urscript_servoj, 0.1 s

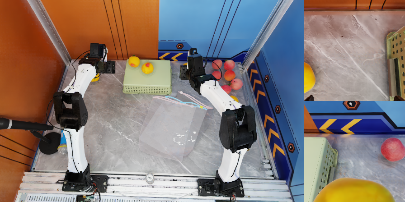R joints 17 114 90 -15 10 10, 543 -171 182, 79 5 -61, 5 -100 -3, 58. L joints -3 130 116 -38 -1 -3, 586 272 132, 61 -2 -80, -1 -100 1, 77. Camera -99 -11 933, 51 3 -86, 3 -100 -1
servoj([0.2942, 1.9813, 1.5749, -0.2688, 0.1783, 0.1733]) # right
rq_move(97) # right
servoj([-0.0581, 2.2737, 2.0214, -0.6713, -0.0109, -0.0522]) # left
rq_move(43) # left

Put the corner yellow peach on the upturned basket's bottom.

servoj([0.3284, 2.0806, 1.7314, -0.3137, 0.1479, 0.1431]) # right
rq_move(109) # right
servoj([0.0013, 2.2035, 1.9391, -0.6408, 0.0030, -0.0172]) # left
rq_move(42) # left
